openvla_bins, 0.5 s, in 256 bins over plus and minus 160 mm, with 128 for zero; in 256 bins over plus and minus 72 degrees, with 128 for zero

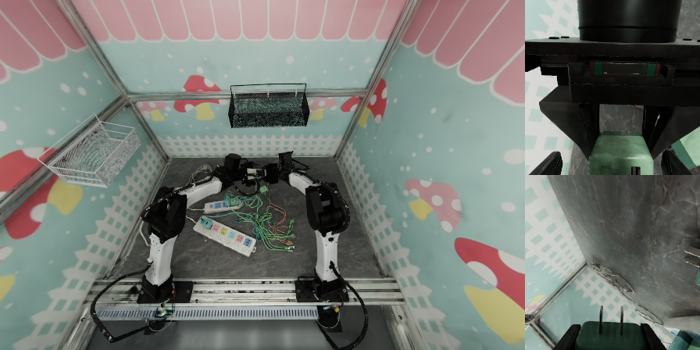R -5 -6 895, -72 2 69, 6 100 4, 41. L -22 -13 868, 72 -10 68, 8 100 5, 70. Camera 795, 0 -63 -77

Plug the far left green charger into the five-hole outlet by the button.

128 127 128 128 128 128 0 128 128 128 128 128 128 191
